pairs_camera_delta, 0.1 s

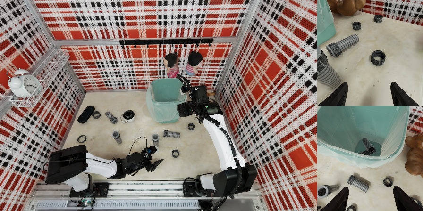R 140 10 779, -24 -2 97, 93 -30 23, 72. L -3 286 811, 79 -13 60, 52 65 -55, 63. Camera 890, -2 -63 -78

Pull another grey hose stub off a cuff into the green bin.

R: position x=+18 y=+40 z=-1 rotation rx=-2.9 ry=+3.1 rz=+3.1 | L: position x=-38 y=-12 z=+12 rotation rx=+1.5 ry=+0.3 rz=-1.0 grip=-1
